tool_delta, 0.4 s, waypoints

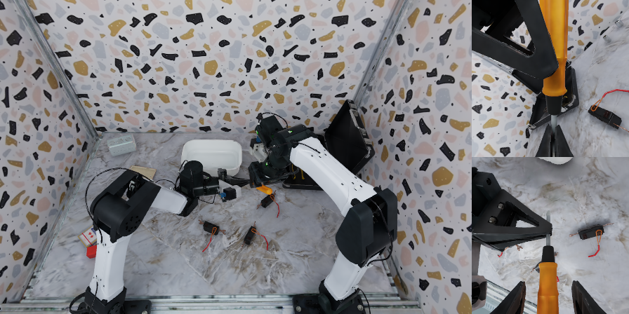R 89 655 464, -26 96 14, 91 20 36, 45. L 51 705 503, 98 5 20, 9 78 -62, 5. Camera 855, 2 75 66, 100 -3 0

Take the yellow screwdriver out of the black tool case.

R512497493492532481501 L501498500500502501495
